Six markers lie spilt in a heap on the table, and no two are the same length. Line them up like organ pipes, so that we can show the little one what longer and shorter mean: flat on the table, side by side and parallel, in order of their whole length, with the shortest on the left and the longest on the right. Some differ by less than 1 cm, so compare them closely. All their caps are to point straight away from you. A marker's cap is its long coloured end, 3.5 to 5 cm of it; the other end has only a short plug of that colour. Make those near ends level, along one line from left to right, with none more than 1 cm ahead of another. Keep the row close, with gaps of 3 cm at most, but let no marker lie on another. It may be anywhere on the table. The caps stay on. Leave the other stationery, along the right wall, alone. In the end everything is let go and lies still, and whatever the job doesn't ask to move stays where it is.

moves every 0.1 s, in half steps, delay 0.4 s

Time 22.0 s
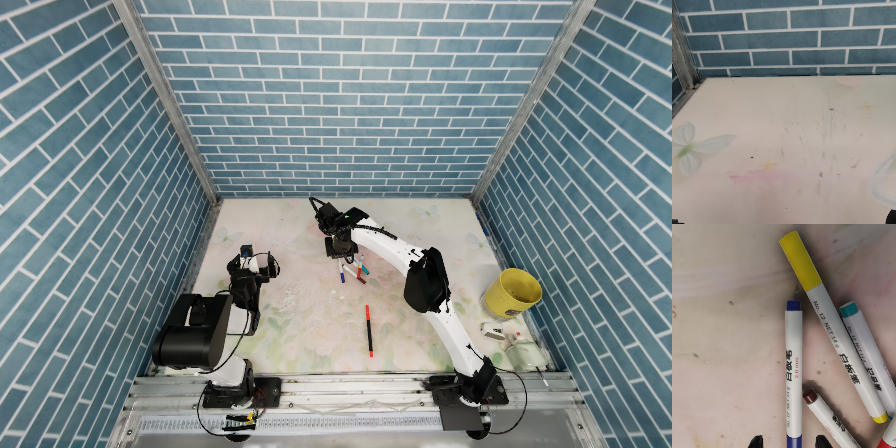C550 R507700383494596526599502516024 L437689377486519597599505513090

R500518500
R498514500
R498508500
hold
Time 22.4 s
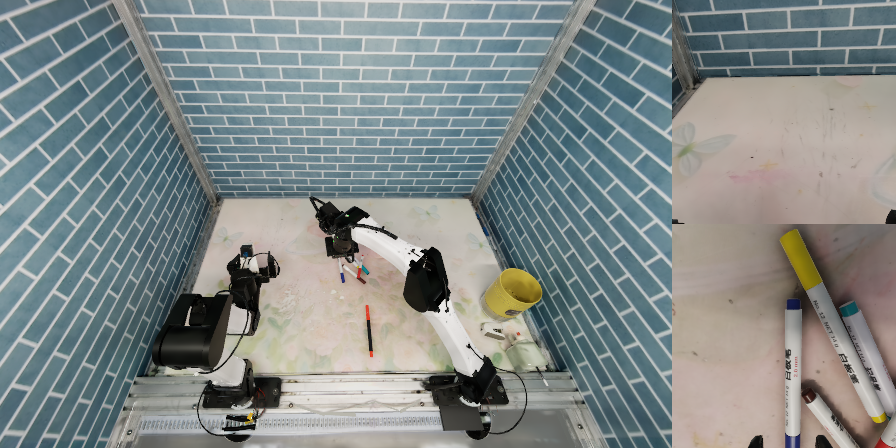C550 R507700384494597525599502517024 L437689377486519597599505513090

hold
R500496500
R500496500
hold
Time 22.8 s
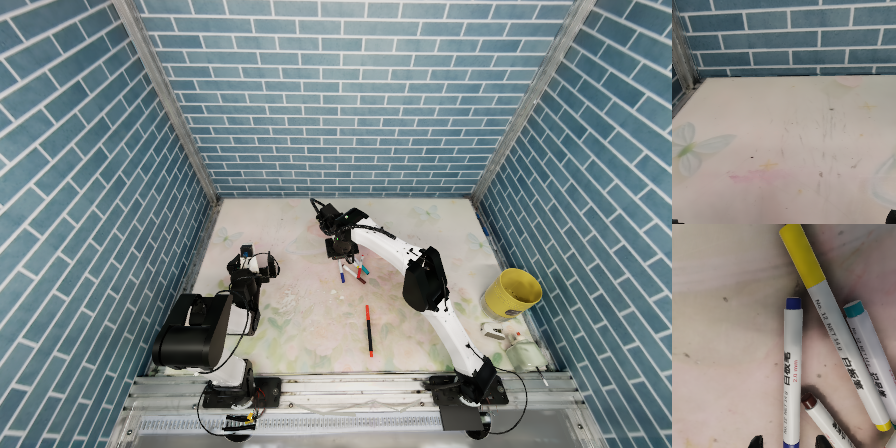C550 R507702383494597523598502518024 L437689377486519597599505513090

R500494500
R500494500
R500494500
R500494500
